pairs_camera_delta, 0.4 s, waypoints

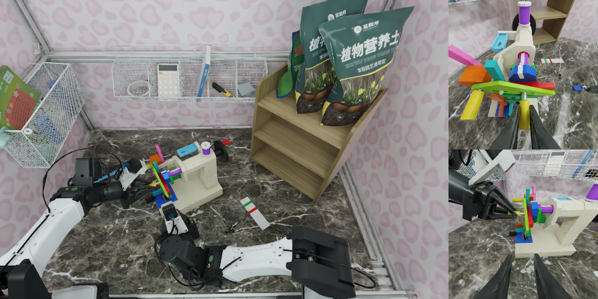R -155 195 749, -44 -49 75, 89 -36 29, 34. L -237 116 810, 75 -1 67, 51 65 -56, 13. Camera 879, -1 -64 -77

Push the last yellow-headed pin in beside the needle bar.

R: position x=+0 y=+0 z=+0 grip=-1 | L: position x=+2 y=-1 z=+1 rotation rx=+0.8 ry=+0.5 rz=+0.3 grip=-13
